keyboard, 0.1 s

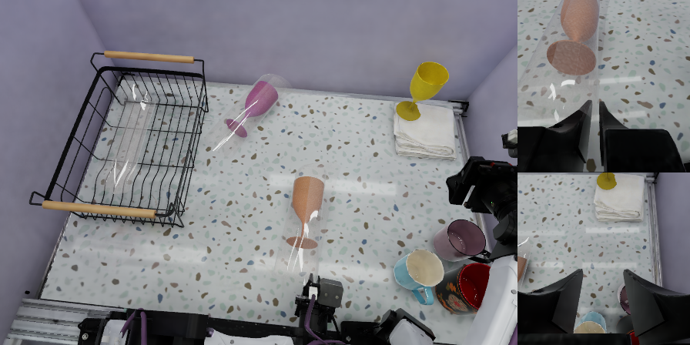R 416 605 280, 7 52 85, 100 1 -9, 56. L 126 791 117, 18 24 95, 98 -2 -19, 9. Camera 867, 0 90 44, 100 0 0

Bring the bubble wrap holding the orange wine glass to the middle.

L> f4 x9
